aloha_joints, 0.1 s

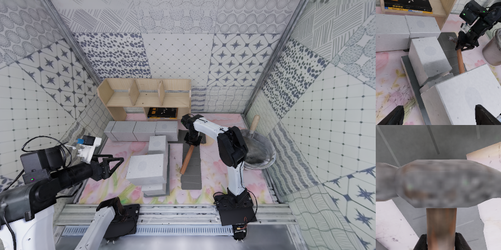R joints 28 115 90 -65 -1 55, 332 -116 76, -2 2 -100, -43 -90 -1, 25. L joints 11 41 74 -81 41 13, 156 228 336, 61 -56 -56, -43 -83 36, 70. Camera -75 -44 804, 63 -6 -78, -10 -100 0
[0.193, 0.722, 1.286, -1.406, 0.722, 0.224, 0.79, 0.481, 2.001, 1.577, -1.141, -0.015, 0.958, 0.28]

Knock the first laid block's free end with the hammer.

[0.193, 0.722, 1.286, -1.406, 0.722, 0.224, 0.79, 0.511, 1.829, 1.371, -1.095, -0.062, 1.161, 0.00]
